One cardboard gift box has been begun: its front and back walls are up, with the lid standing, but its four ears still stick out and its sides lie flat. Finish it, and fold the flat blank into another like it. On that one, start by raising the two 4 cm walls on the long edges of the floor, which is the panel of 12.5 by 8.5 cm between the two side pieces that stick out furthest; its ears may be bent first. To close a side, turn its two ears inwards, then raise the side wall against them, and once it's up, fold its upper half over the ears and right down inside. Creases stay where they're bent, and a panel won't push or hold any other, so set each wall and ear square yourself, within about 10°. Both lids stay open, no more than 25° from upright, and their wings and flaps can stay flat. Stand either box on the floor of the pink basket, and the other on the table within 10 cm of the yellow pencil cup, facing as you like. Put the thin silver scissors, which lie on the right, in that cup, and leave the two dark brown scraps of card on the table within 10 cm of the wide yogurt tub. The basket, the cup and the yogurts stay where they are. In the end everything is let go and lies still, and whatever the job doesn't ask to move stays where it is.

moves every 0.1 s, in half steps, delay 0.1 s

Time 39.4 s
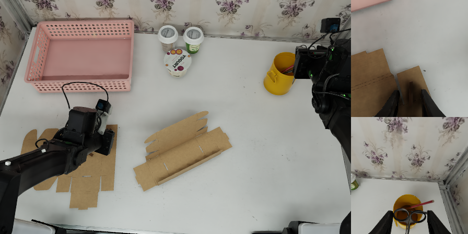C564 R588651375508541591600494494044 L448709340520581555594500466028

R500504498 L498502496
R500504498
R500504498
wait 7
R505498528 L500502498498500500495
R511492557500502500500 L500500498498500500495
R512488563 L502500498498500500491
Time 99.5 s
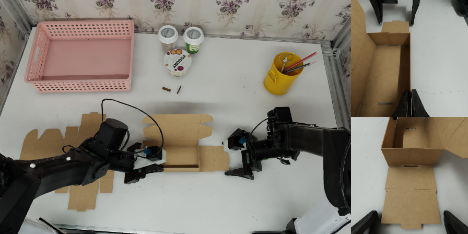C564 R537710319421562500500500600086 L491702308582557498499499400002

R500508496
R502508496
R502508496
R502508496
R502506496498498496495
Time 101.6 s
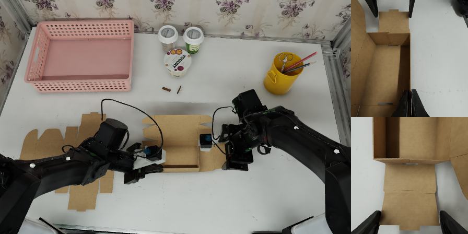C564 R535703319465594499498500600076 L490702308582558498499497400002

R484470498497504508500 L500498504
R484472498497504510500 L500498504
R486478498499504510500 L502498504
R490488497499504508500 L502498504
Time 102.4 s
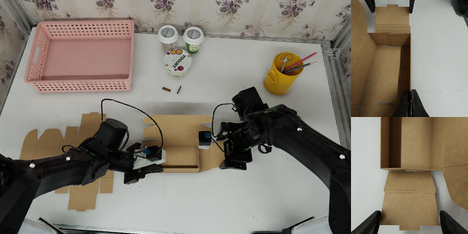C564 R532699319461592499499501600076 L490702308582558498499498400002

R502504500
R502504500
R502504500
R502504500
R502504500
R502504500
R502504498
R502504498
R502504498
R502504498
R502504498
R502504498
R502504498498500498514
R502504498498500498512
R502502500500498498508
R502500504504492500500
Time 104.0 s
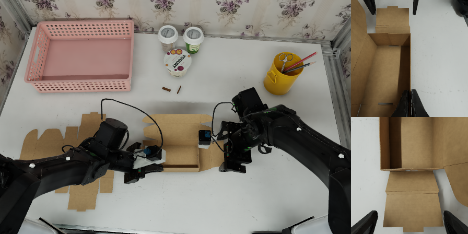C564 R532700318461592498503504600086 L490702308582557498499498400001

R502498504506490499500
R500498504506492499500
R527486505504492503500
R553474506505494507500
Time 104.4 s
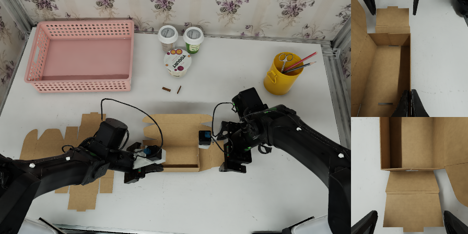C564 R533700318461592498502503600087 L490702308582557498499499400001

R557486503504496532500
R546500498506496552500 L498504496
R515522494507492572500 L497508492
R488532501512490583500 L497508492
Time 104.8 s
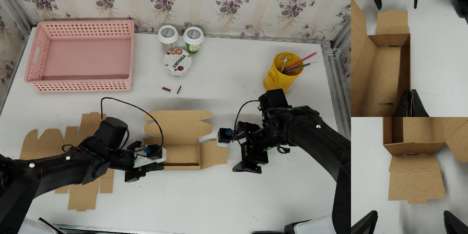C564 R544702317444583496505508600087 L491701309582557499499500400002

R465530512516490581495 L497506494
R454518518521492574495 L497506494
R444498521525494553491 L497506494
R444488523522496536491 L497506494
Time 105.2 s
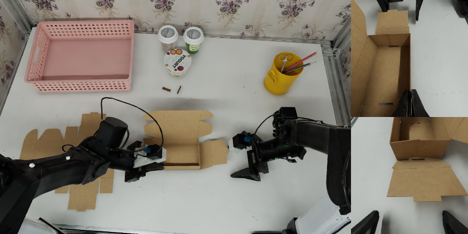C564 R540709316421561496502509600081 L491701309582557499499500400002

R444484519516498518491 L497506494
R444484517511500511491 L497506494
R441480515507502507491 L497506494
R440474517507504505491 L497506494
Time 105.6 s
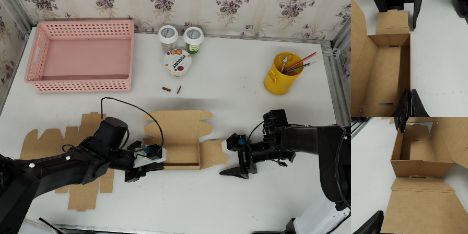C564 R531709316415553496498504600067 L491701309582557499499500400002

R438468520507504505491 L497506494
R440468519506506503491 L500504496
R452474518506508503491 L500502496
R464478517506508501491
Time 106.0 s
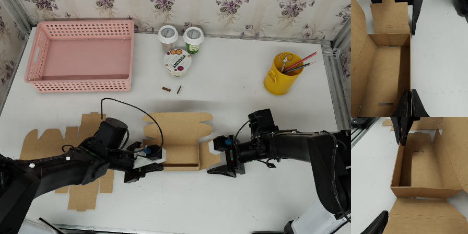C564 R522707315415552495497505600054 L490702309582558499499499400002

R478482519508508501491
R489482522508506499494
R504464518510504499500
R516446514510504499500
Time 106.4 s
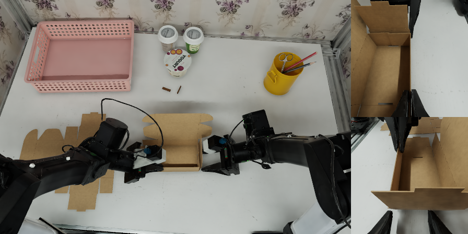C564 R520706315414551496499506600045 L490702309582558499499499400002

R512428515510504501500
R504420518510502503500
R480438515507500507500
R459458511505500509500
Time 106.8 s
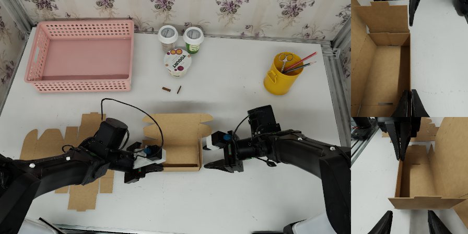C564 R521697316414551498500503600045 L490702309582558499499499400002

R451484508503500512500
R447500511505502511500
R462510515505504509500
R472512518507504507500
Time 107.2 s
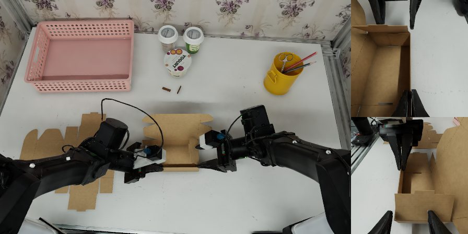C564 R515697315412548497499504600045 L490702308582558499499499400002

R482504518509504505500
R488498518508504503500
R492494515508502503500
R494494513508502501500
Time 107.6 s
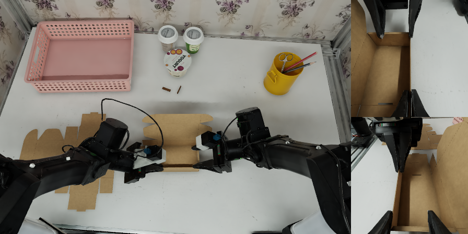C564 R513698316411546497499504600045 L490702308582558499499499400002

R494494513506502501500
R493494511506502501500
R495496511506502501500
R497498508
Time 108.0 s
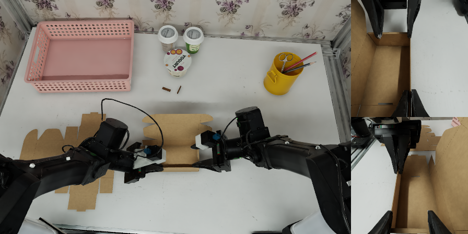C564 R512698317411545498499503600045 L490702308582558499499499400002

R501500506
hold
hold
hold
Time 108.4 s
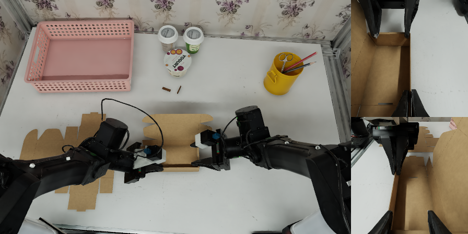C564 R512697318411545500500501600045 L490702308582558499499499400002

hold
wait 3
L500500500500500500521
L500498500500500500521
R512488499498524486500 L500476500500498500514
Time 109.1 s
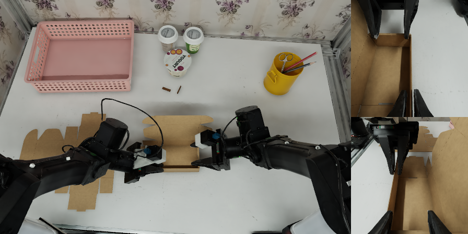C564 R512697318411545500500501600045 L491702308582557498499499400015

R522476497497548474500 L500454500
R523468509494580470500 L468444502
R518468532493602473500 L438444506
R522486548487622475500 L414470539497500494495
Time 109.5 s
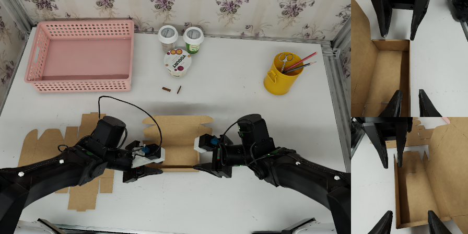C564 R514694314420557520525500597045 L488695309583556500500500400022

R529492559485634478500 L410494567494502487495
R536492560486636484505 L415522593495508476491
R539490556486632488505 L417540599498512470492
R539484554487628492500 L441550578500514468493
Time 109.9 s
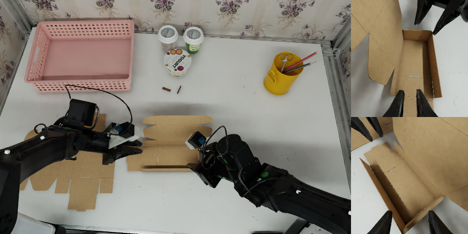C564 R514697315445570546566501575048 L474696324586551503505498400013

R534482548489622493500 L467550558504514469495
R537486538489620493500 L491526521505512477495
R538490528489616491500 L502506500504510485500
R537512520495588495500 L503490492501506490500
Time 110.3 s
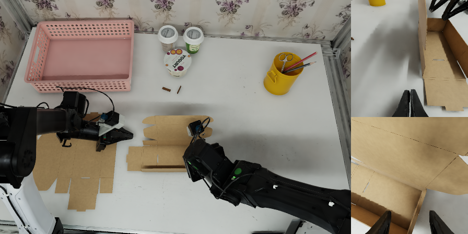C564 R515697320484579559597500525049 L468705335592540500500499400000

R536534514502558496500 L501490494499504494500
R537542506506532497500 L501494494
R523536507506518499500 L500496496
R505514511510512503495 L500498496494500499500
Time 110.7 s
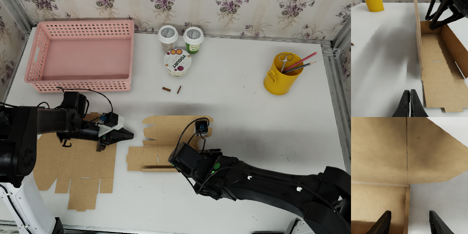C564 R519704320500581558600497505049 L468704334593538499499501400000

R496494519513508505495
R498492514508506503491
R501492510508504501491
R501492510508504501491
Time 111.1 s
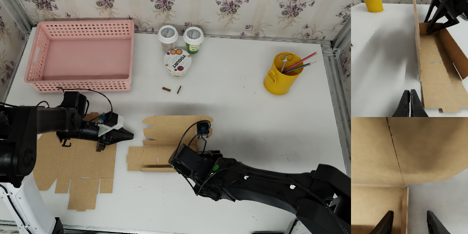C564 R519706321500580560600498502038 L468704334593537498499499400000

R501492510508504499492
R501492508506504499495
R501492506
R498494504
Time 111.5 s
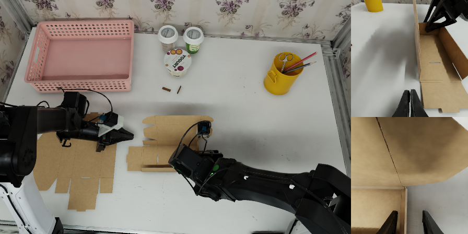C564 R520705321501579561600498501031 L468704334593537498499499400000

R496494502
R496494502
R496496502500500502495
R496496502500500502495
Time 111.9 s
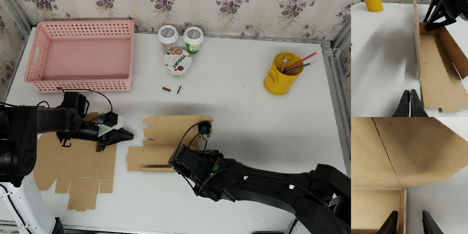C564 R520705321502579562600498500029 L468704334593537498499499400000

R496496502500500502491
R496496502500500502491
R496496502500500502491
R498498500500500502491
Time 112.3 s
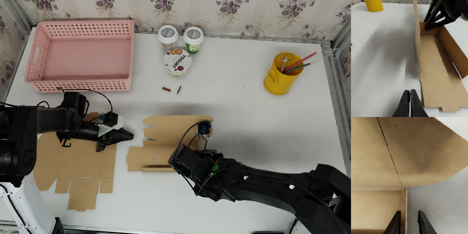C564 R520705322502578562600498500019 L468704334593537498499499400000

R498498500500500500492
R500500500500500500494
R500500500500500500495
R502500500500500500495
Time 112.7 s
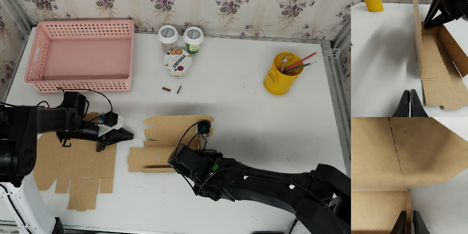C564 R519704322501578562600498500007 L468704334593537498499499400000

R502502498500500500495
hold
hold
hold
R502498498500500500506
R502496500
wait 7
L510504499
L522508497500498500500
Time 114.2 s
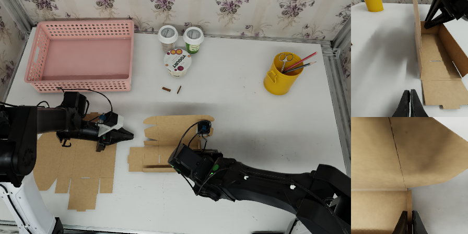C564 R519704322501578562600498500005 L468704334593537499499499400000

L540508495
L555508491
L554502493
L544496499
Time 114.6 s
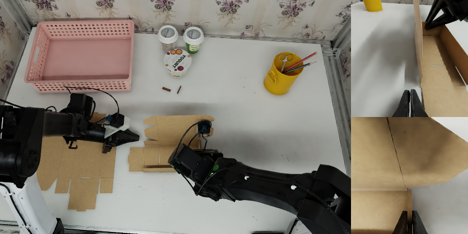C564 R519704322501578562600498500005 L475706333593536497498497400000

L526494483504494502500
L515492462506494503500
L524488453506496503500
L537480457510498503500
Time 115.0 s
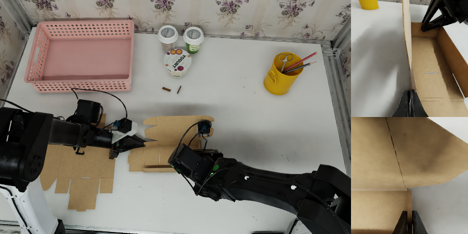C564 R519704322501578562600498500005 L478707326593537498500493400000

L549482474512498501500
L551484486512498501500
L536484500512496501500
L523484507512494501500
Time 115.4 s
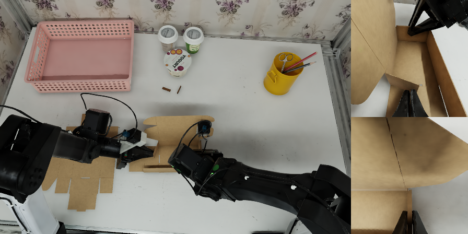C564 R519704322501578562600498500005 L484707321593537496498494400000

L511486509510494501500
L505486505510494501500
L482486504510496501500
L460488503510498501500
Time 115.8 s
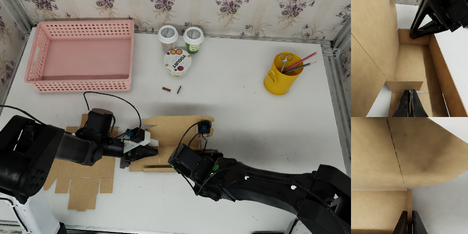C564 R519704322501578562600498500005 L486706322593537498500494400000

L437480492510500501500
L422474475508502499500
L429468462508506499500
L453476431508510497500
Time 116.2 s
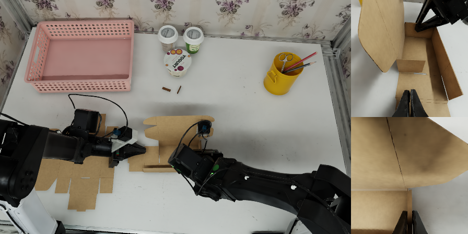C564 R519704322501578562600498500005 L474704323592539503505496400000

L474488404506510497500
L487496395503510496500
L497500408503508496500
L505500429507506495500
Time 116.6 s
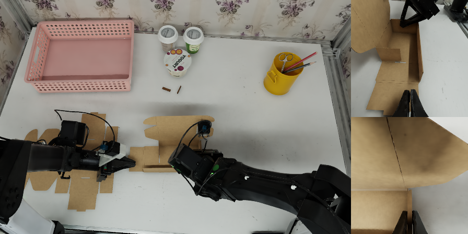C564 R519704322501578562600498500005 L470705311592539501503495400000

L527496454510506497500
L546490478512504497500
L551486504512502497500
L543488519512496499500
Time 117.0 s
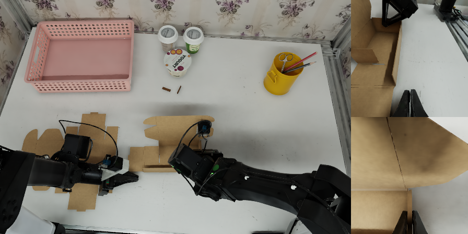C564 R519704322501578562600498500005 L474706302593538496499494400000

L525492543510494499500
L515498557506494501500
L520502564504496502500
L532498563506496503500
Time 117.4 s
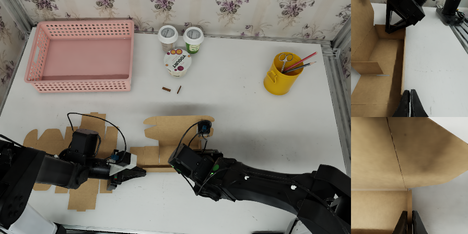C564 R520704322502578562600498500005 L479705309593536498499496400000

L542500545504498503500
L548500530504498503500
L537500522504496502500
L523500521506494501500
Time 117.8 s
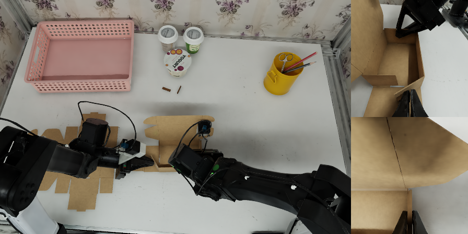C564 R520704322501578562600498500005 L485705314593537497498495400000

L510498519506494501500
L508496515508496501500
L489494509508498501500
L470496506508498501500
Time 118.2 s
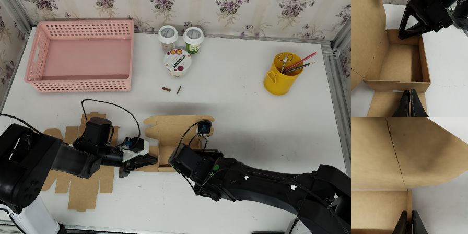C564 R520704322501578562600498500005 L486705315593537498500495400000

L449494508508500513500
L439488509509502523500
L444480505509506527500
L459488495507508523500
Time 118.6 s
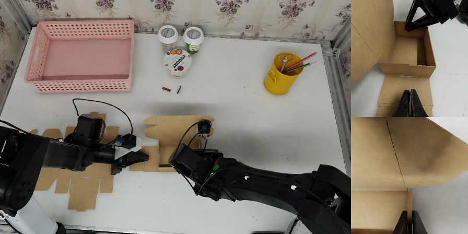C564 R519704322501578562600498500005 L478704319590543502503497400000

L462504483501506524530
L464512482499506524530
L467504490503504522519
L472496499508504519500
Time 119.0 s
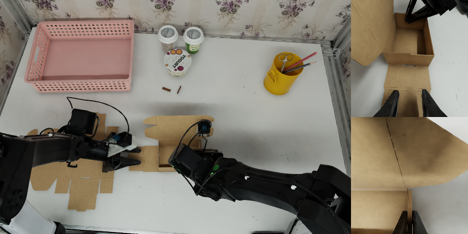C564 R519704322501578562600498500005 L473705318587550499502495400030

L474494499508504517500
L476494501508504515500
L482494502508504513500
L482492500508504513540
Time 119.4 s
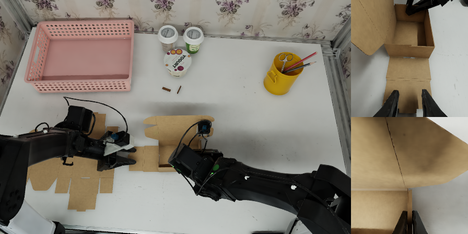C564 R519704322501578562600498500005 L470705318583555498501495400030

L482492498508504515540
L484492500508502513539
L488490499509502509518
L492492499509502507510
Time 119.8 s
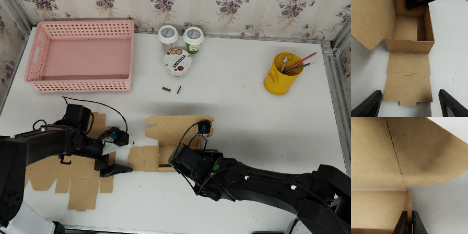C564 R519704322501578562600498500005 L468705318581559498501495400082

L494492501509502505500
L496492500509502505500
L496492500508502503500
L496492500506502503500
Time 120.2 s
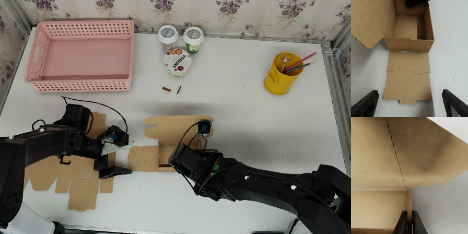C564 R519704322501578562600498500005 L468705318580560498501496400087

hold
hold
hold
hold
